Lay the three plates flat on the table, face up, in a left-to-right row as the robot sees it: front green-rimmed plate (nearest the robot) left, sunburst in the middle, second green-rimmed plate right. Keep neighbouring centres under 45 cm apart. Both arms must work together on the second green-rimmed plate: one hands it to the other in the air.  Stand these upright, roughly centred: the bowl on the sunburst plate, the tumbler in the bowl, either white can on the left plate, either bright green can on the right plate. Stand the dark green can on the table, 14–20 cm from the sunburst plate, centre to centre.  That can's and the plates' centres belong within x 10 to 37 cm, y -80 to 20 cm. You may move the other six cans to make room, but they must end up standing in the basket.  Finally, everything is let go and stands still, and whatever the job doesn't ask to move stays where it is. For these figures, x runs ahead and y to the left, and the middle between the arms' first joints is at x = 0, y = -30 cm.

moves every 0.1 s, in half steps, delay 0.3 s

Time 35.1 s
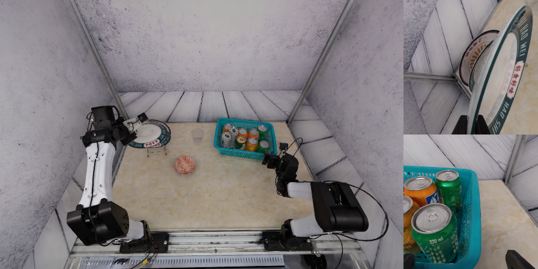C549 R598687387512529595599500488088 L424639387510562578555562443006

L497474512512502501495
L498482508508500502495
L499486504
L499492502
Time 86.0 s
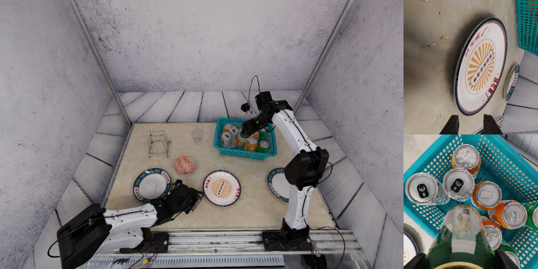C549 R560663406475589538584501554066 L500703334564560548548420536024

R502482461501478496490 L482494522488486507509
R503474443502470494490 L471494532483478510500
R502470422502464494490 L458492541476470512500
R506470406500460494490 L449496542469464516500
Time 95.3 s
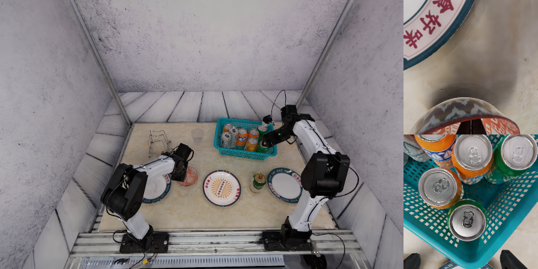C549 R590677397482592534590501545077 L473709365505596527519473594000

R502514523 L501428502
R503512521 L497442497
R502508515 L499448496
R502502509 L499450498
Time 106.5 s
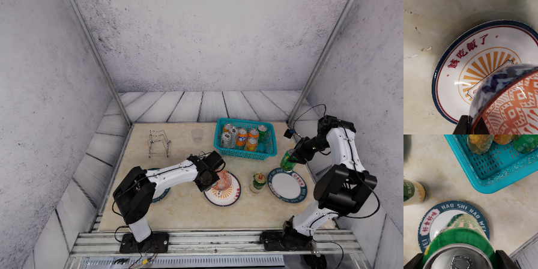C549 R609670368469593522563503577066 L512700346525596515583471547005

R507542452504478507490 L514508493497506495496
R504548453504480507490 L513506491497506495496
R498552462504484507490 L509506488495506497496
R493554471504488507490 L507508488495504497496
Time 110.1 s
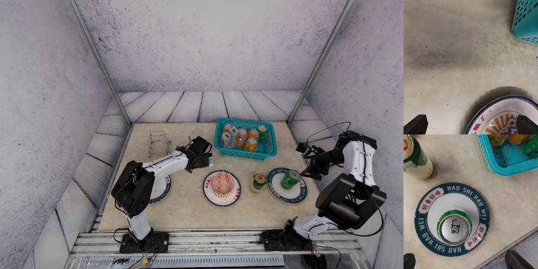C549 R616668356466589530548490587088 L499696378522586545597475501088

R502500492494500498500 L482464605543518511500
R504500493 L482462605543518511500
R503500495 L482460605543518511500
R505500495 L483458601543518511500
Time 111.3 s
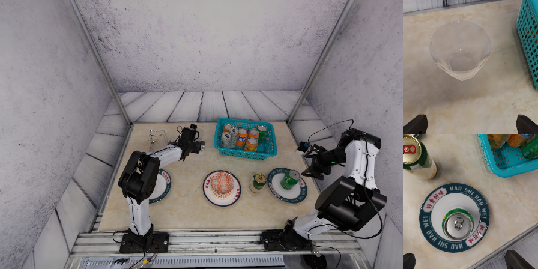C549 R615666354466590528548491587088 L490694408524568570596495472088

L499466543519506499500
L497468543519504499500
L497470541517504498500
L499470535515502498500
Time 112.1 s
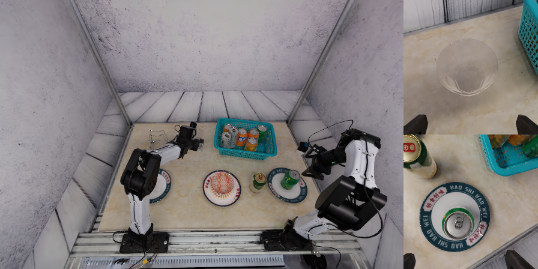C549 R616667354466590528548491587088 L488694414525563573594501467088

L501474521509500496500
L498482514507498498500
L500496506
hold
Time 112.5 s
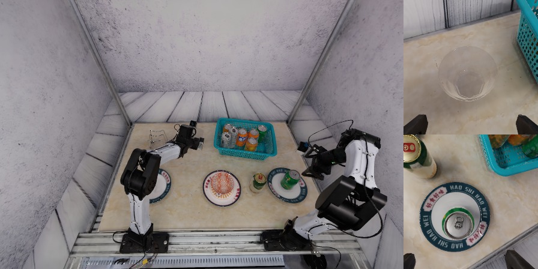C549 R616667354466590528548491587088 L488691416526560575594500467088

L501506498
L499504498
hold
hold
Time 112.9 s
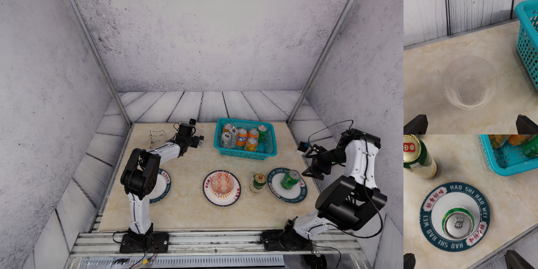C549 R616667354466590528548491587088 L489690417527559576594500467088

L501514504
L503526511
L507542520
L507552529
L509546536
L510538542
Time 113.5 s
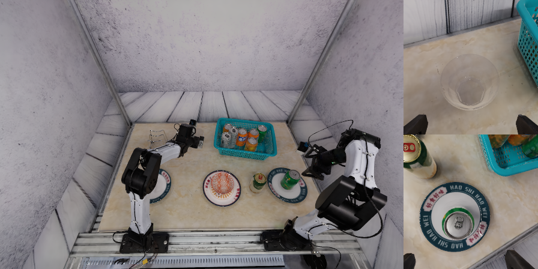C549 R616667354466590528548491587088 L489694418526560576594500467088

L512520549
L513506553505500497500
L512496555
L513496553
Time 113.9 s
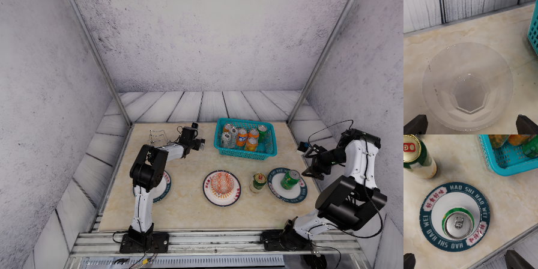C549 R616667354466590528548491587088 L490703422526561575594500467088

L510504542
L506514531
L501518513493500502500
L498518501493500502500
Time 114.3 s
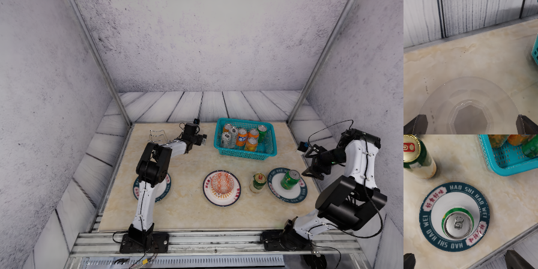C549 R616667354466590528548491587088 L494701433527557578595500467088

L495514497493502502500
L495512497
L495510497
L496510499
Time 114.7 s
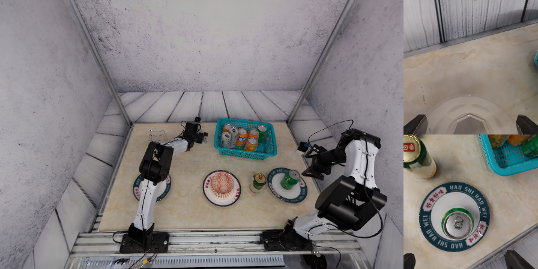C549 R616667354466590528548491587088 L495702435526558577595500468088

L496508499
L498506499
L501504498498500499480
L501500498500500500480
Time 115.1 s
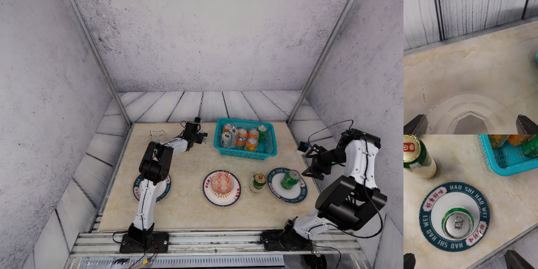C549 R616667354466590528548491587088 L494703435526559576594500467088

L500498500500500500487
L500498500500500500487
L500500500500500500487
hold
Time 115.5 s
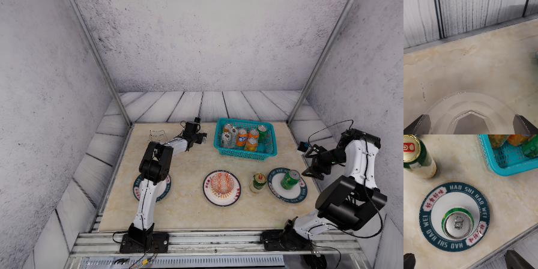C549 R616667354466590528548491587088 L494703435527560576594500467082

L501488498
L499474498
L498454493
L498434491
L498418491
L497400489
L500392494509500496490
L502386501512500495490
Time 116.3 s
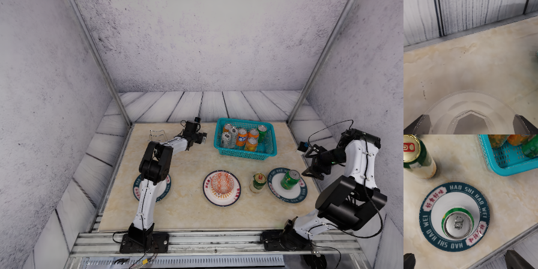C549 R616667354466590528548491587088 L493703433526563573594500467082

L503398505514500493490
L503414505514500493490
L501426502514500495490
L501430502514500495490
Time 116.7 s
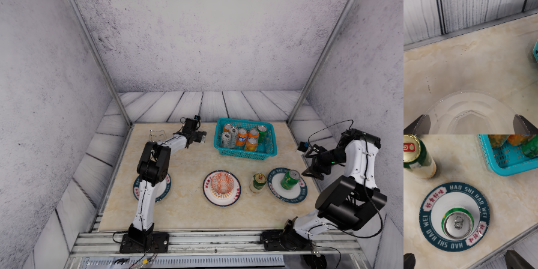C549 R616667354466590528548491587088 L493698432525565572594500467082

L501430504514500495490
L503428505514500493490
L503432505514500493490
L503450505512500495490
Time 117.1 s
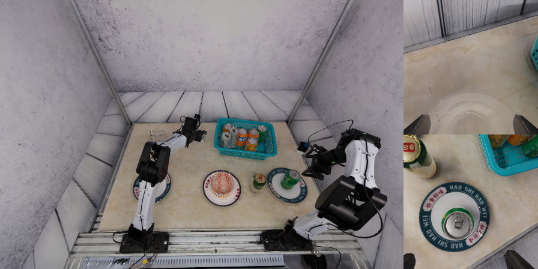C549 R616667354466590528548491587088 L493697432525565572594500467082

L501476504507500498490
hold
L500514500
L500514500
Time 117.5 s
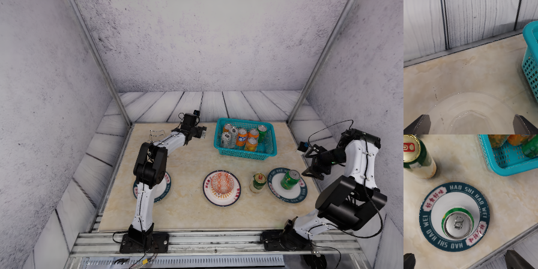C549 R616667354466590528548491587088 L493687433527559576594500467082

L500514500
L500514500
L500516500
L500516500
L500516500
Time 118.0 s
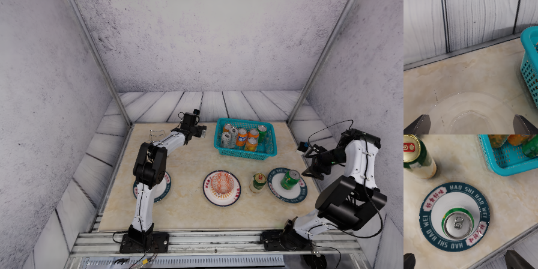C549 R616667354466590528548491587088 L493686433527558576594500467082

L501516498
L499516498
L504514486496504501490
L507510473496510501490
L512504454495520503490
L518484439496528501490
L523454430501532498490
L527428429507534496490
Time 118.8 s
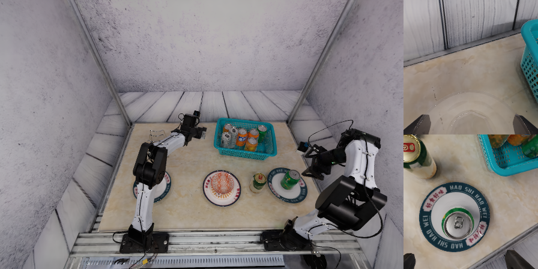C549 R616667354466590528548491587088 L493692430528562573593500464082

L530424425509536496490
L533436424507536498490
L533452422504536499490
L534460420502538499490
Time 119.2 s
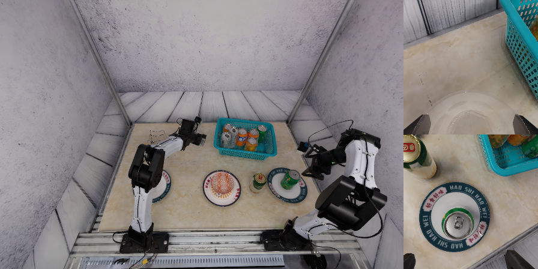C549 R616667354466590528548491587088 L495691420538564567587499451082

L537462415502538499490
L540460413502538499490
L540460413502538499490
L542460414503538497490
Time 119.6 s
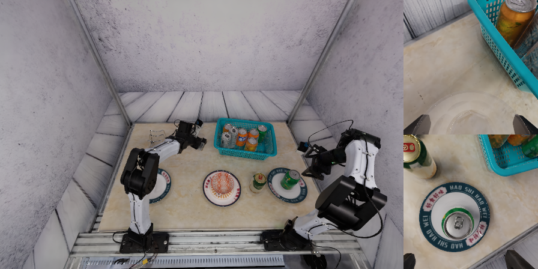C549 R616667354466590528548491587088 L497688410548564560579499438082

L540464411501538496490
L541468409501538496490
L543468410499538496490
L545468410499538496490
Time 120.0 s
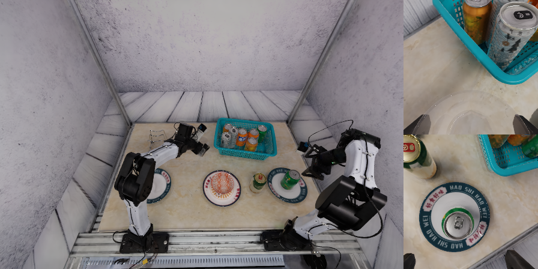C549 R616667354466590528548491587088 L502686399557563552568500426082

L544468412500538494490
L543470410500538494490
L543472410500538494490
L543472408500538494490
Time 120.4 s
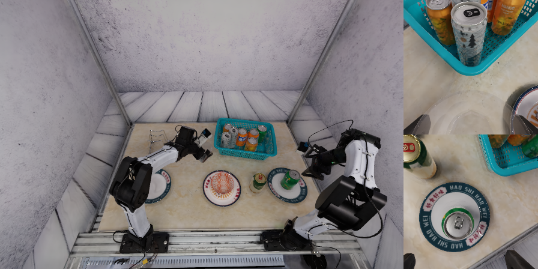C549 R616667354466590528548491587088 L508684388566563542555499416082

L543472408500538494490
L541474408500538494490
L541476409498538493490
L539478409498538493490
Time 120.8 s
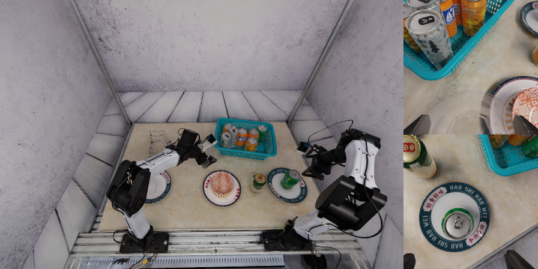C549 R616667354466590528548491587088 L513682379572561533542499409082

L539482409498536493490
L536484410498534493490
L526484426497528495490
L521484437499524496490
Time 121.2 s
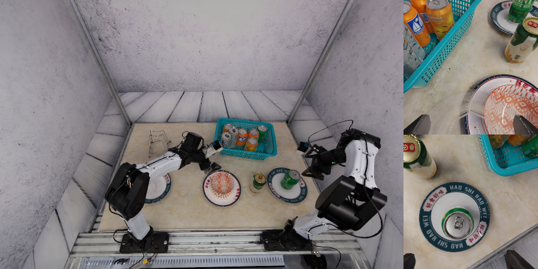C549 R616667354466590528548491587088 L520682368578560519525499403082

L517486444499522496490
L514488446499520498490
L514486448499520498490
L510486455497516497490
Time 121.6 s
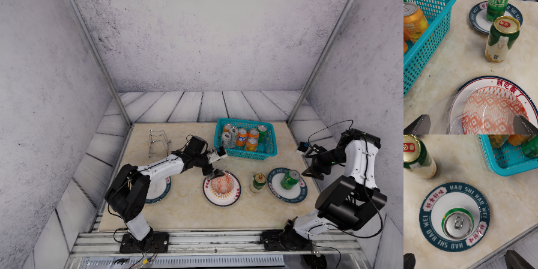C549 R616667354466590528548491587088 L524682361580559511515499401082

L507486456497514497490
L507490456497514497490
L507490456496514499490
L509488457497514497490
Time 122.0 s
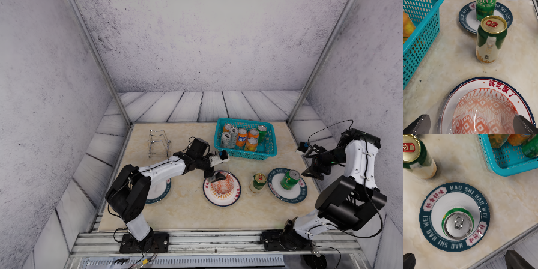C549 R616667354466590528548491587088 L526683357580559507509499400082

L505486464497512497490
L502486468497510497490
L501484473497508497490
L501484473497508497490
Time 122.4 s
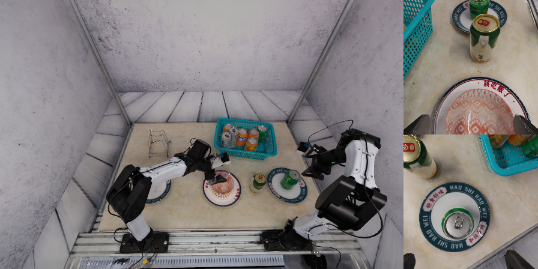C549 R616667354466590528548491587088 L527684354580559504506499400082

L501484473497508497490
L501484473497508497490
L500484477497506497490
L500490484
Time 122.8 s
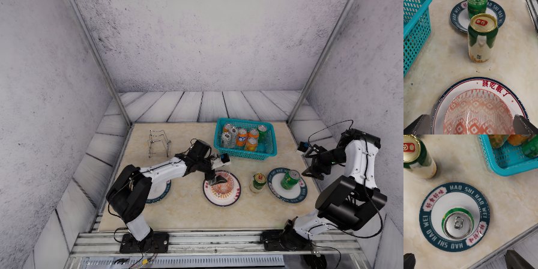C549 R616667354466590528548491587088 L527684354580559504505500400082

L498496491
L499504498
L498504499
hold
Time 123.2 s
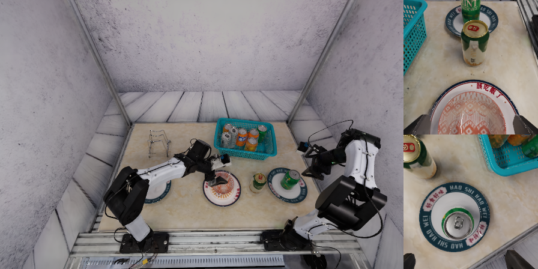C549 R616667354466590528548491587088 L528681351582558501502499400082

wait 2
L507518504
L513532506
L518554509
L522572512
L517574513
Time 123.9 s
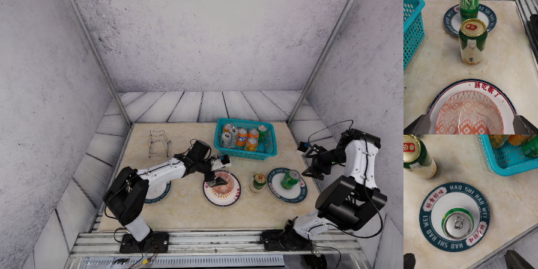C549 R616667354466590528548491587088 L528682350581558500502498400082

L511562513
L510534515
L510516517
L508510515
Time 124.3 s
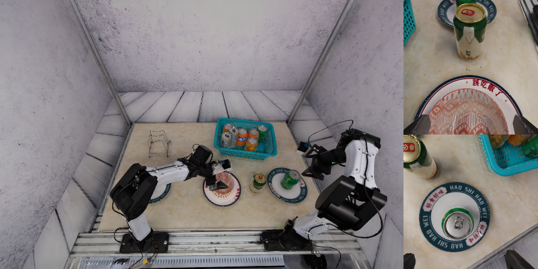C549 R616667354466590528548491587088 L529693350581559498501496400082

L507512512
L505516512
L502516509
L500518506
